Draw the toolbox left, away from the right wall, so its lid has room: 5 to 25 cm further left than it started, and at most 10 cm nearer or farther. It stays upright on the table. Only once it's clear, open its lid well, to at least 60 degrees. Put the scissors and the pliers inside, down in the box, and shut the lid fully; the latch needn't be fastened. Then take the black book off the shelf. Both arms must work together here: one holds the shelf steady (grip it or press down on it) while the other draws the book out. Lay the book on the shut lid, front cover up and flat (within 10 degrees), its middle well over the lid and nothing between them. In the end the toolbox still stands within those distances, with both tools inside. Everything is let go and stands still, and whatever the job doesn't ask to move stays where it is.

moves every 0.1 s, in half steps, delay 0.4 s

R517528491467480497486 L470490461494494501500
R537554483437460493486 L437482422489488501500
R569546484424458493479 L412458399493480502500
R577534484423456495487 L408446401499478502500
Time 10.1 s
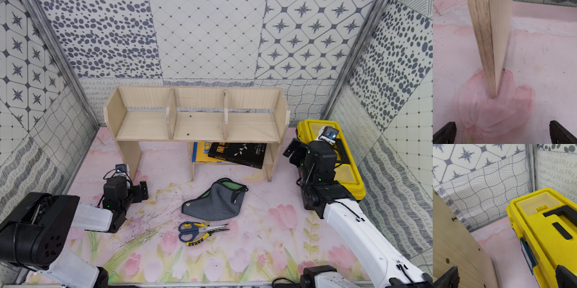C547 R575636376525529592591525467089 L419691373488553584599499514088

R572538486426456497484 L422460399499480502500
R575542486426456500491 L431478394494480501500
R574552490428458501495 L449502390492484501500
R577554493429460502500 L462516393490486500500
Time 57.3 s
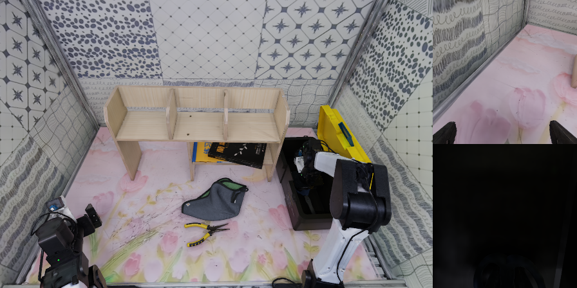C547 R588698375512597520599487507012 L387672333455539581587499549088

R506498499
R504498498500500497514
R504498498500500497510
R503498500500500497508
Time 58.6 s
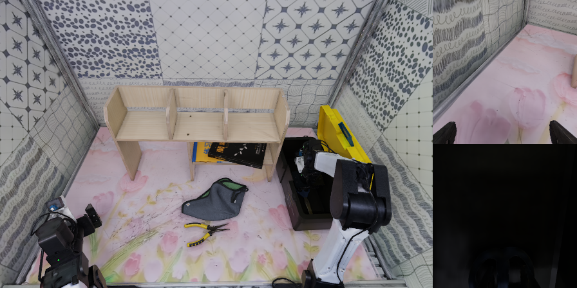C547 R589697373513597519599485507022 L387672333455539581587499549088

R448352456497484500500
R448370440499474502500
R454414384493458502504
R459442347492448504500
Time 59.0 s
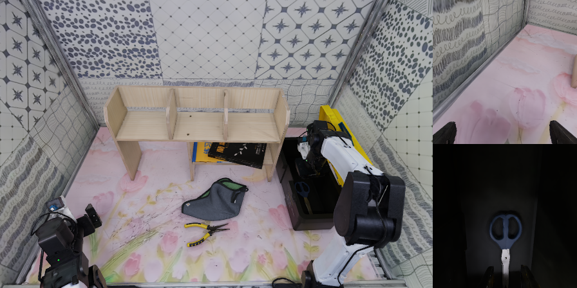C547 R584671372513597520599486508022 L387672333455539581587499549088

R458470338492442504506
R450486350492440507500
R432500390495436506506
R421514414495434506500
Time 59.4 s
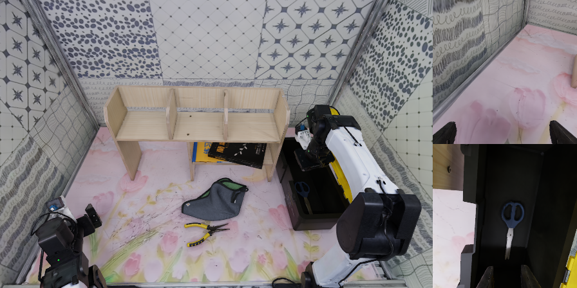C547 R577653364510597523597485521024 L387672333455539581587499549088

R398526439497430508506
R384532456498428509500
R370540473497426510505
R362544490497426510500
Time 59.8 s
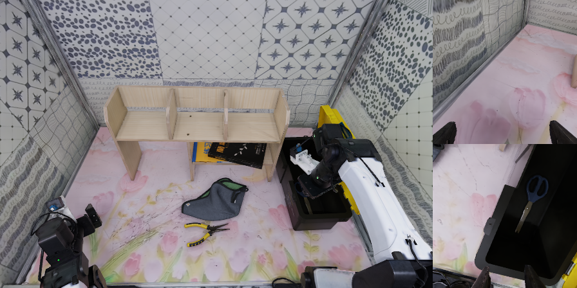C547 R570651341503597522587486548031 L387672333455539581587499549088

R360546499497430510505
R359550503497430510500
R362550503497432510506
R364550501497432510500
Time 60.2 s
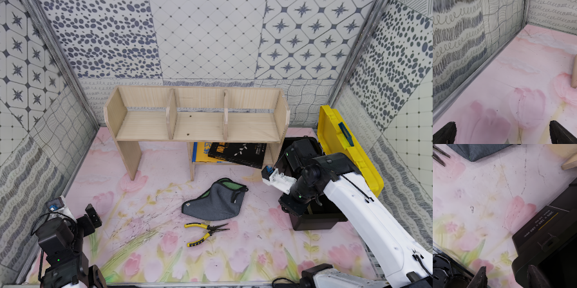C547 R552658333493598517560490579036 L387672333455539581587499549088

R362550500496430512505
R362546500496428512500
R364540501496434512506
R361534504496440512500
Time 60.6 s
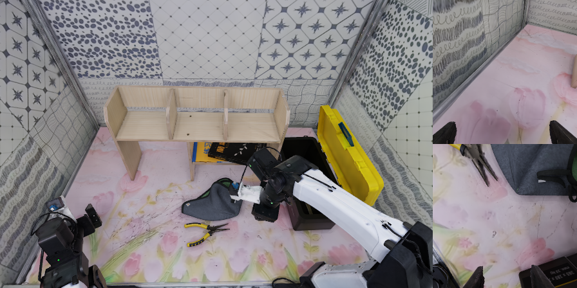C547 R532667332487599509527495596043 L387672333455539581587499549088

R399518504498460512500
R439502503498476512500
R474486500500490510500
R482482501498494509500
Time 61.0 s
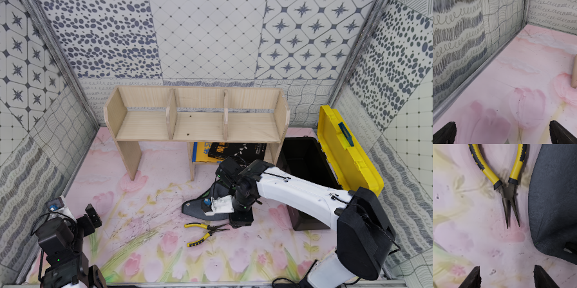C547 R513678331486599498492500600049 L387672333455539581587499549088

R484482500499496507500
R484482500499498507500
R487486500498500506500
R492492497
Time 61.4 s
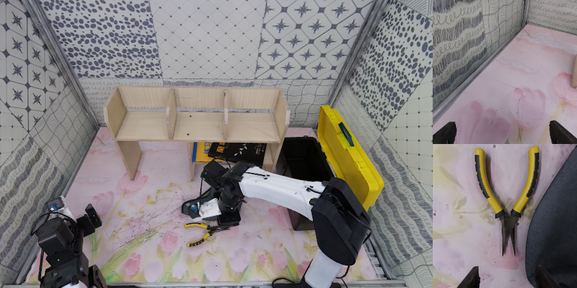C547 R505682331484599496479501598050 L387672333455539581587499549088

R498496496
R501500496
R502500497
hold
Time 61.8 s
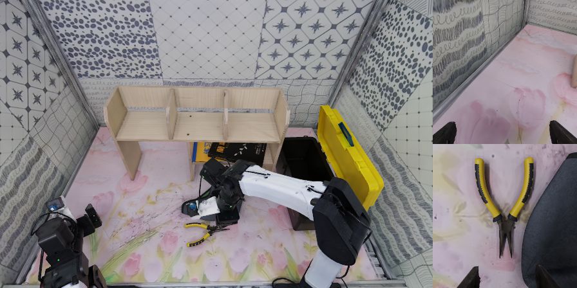C547 R503680332481598496478500598050 L387672333455539581587499549088

hold
hold
hold
R491526505503500502496
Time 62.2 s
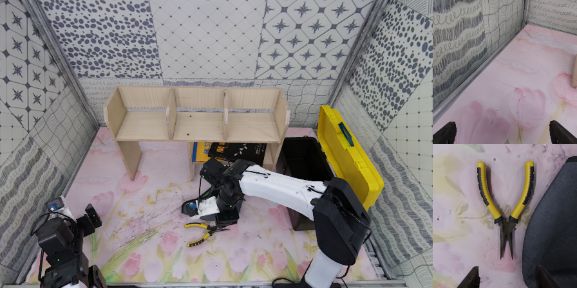C547 R503680331481598495478501598050 L387672333455539581587499549088

R483554512506500505500
R484578508505500504493
R492596501500498500495
R491588498
R490576500500500500500
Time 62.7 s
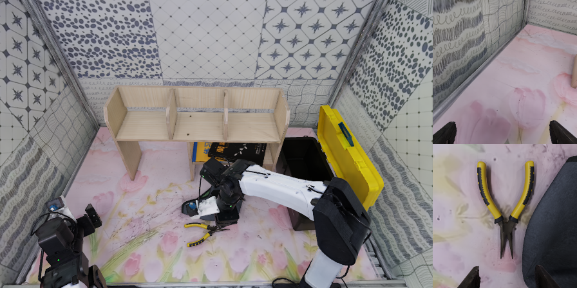C547 R502680332480598496478500598048 L387672333455539581587499549088

R487564500
R488560498
R498560493
R506560489498500496500
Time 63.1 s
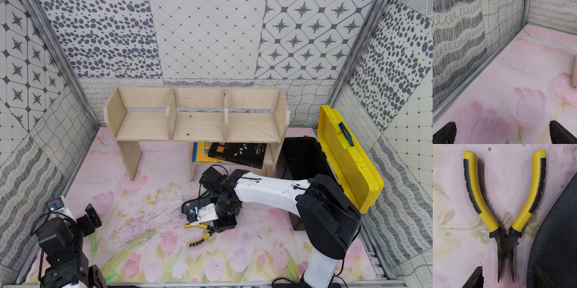C547 R501692331481598495477501597043 L387672333455539581587499549088

R507546491
R505534494
R507534491498500496460
R507534491498500496460
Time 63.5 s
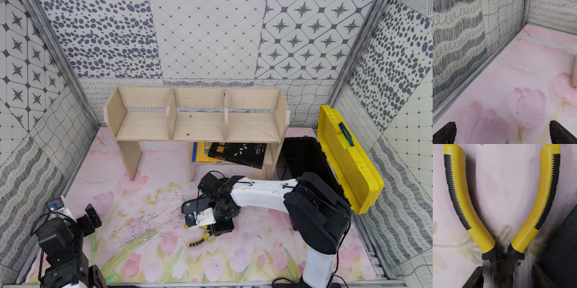C547 R500699331480598495477500597043 L387672333455539581587499549088

R509536492497500495479
R509532495499500494482
R509530495499500494482
R511532493499500494482
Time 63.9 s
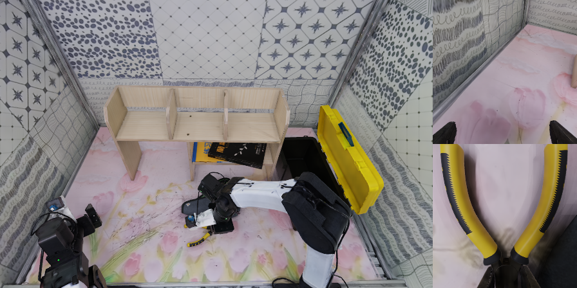C547 R500699331480598495477500597020 L387672333455539581587499549088

R521498483495500491490
R532464477491500485490
R518430487495500491490
R500398503503502500490
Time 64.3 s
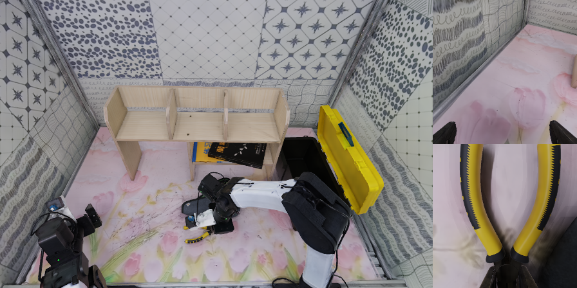C547 R500699331480598495477500597019 L387672333455539581587499549088

R490412510508502506490
R495444506506502505490
R507480495
R509496492
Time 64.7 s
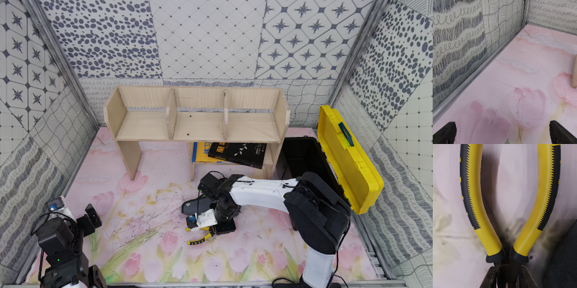C547 R502695329484598491477505597019 L387672333455539581587499549088

R504496498
R500496500
R499496502
R499496502
